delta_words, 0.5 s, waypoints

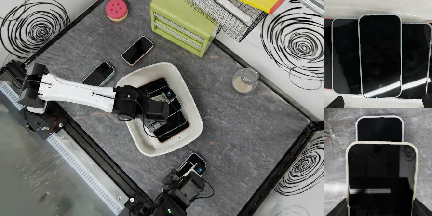R 76 827 -75, 23 94 24, 72 0 -69, 75. L -33 804 186, 28 95 18, 52 1 -86, 93. Camera 902, 0 97 24, 100 0 0

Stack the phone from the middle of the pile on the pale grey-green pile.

R right 30 down 6 away 30 ccw 2 close 13 L right 35 down 32 away 18 tipaway 1 tipleft 1 open 1
